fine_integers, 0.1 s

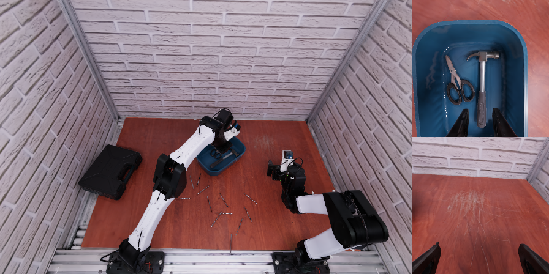R 389 -298 93, 93 -9 -35, -7 -99 9, 89. L 459 -34 105, 24 -29 -93, -78 -62 0, 27. Camera -106 74 887, 63 -2 -78, 0 -100 3
38904,-29820,9330,24892,-28,17265,8900,45883,-3361,10457,26384,-12760,5186,2680

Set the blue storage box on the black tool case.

38912,-29813,9349,24888,-31,17274,8900,45969,-3405,9890,26381,-12824,5070,2775
